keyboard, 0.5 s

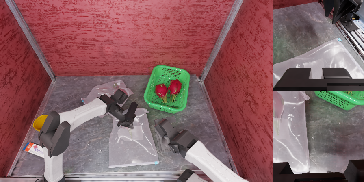R 153 770 280, -4 87 48, 98 -6 18, 40. L -20 794 394, 71 65 -26, -34 -1 -94, 0. Camera 886, 1 77 64, 100 -1 0

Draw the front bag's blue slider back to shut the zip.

R> a17 f22 s40 k1 l2
